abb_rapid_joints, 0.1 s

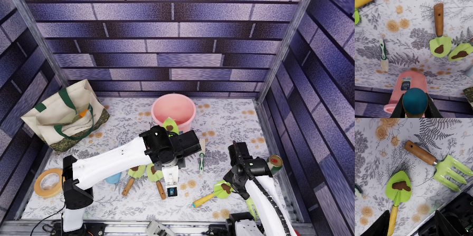R joints 7 51 47 -76 10 54, 145 -316 124, 18 -15 -97, -75 -67 -3, 60. L joints -69 115 123 -88 -16 107, 196 -58 215, 34 -6 -94, -8 99 -9, 24. Camera -142 -85 881, 64 1 -77, 1 -100 0
T_ROB_R: MoveAbsJ [7.1,51.3,46.8,-76.4,10.1,54.2], vmax, fine, tool0;
T_ROB_R: g_MoveTo 59.5;
T_ROB_L: MoveAbsJ [-68.9,115.1,123.2,-87.9,-16.4,107.4], vmax, fine, tool0;
T_ROB_L: g_MoveTo 24.5;

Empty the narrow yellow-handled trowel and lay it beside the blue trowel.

T_ROB_R: g_MoveTo 59.6;
T_ROB_L: MoveAbsJ [-65.1,119.6,130.0,-87.9,-16.7,111.1], vmax, fine, tool0;
T_ROB_L: g_MoveTo 0.0;
